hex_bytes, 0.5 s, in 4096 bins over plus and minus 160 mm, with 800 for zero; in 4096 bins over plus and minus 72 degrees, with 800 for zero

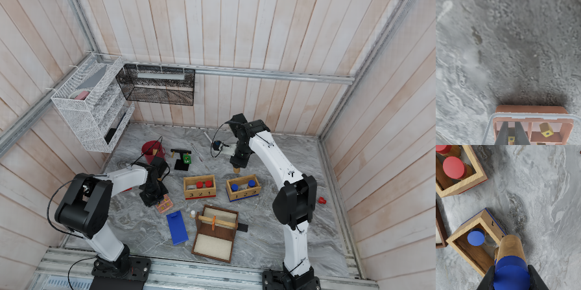R 90 700 488, -12 98 16, 34 -11 93, 29. L -249 858 385, -1 100 -2, 79 2 61, 7. Camera 880, 1 77 64, 100 -2 0

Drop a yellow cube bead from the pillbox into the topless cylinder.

6896AA9829007F0593CCF8028037F8800800800FFF
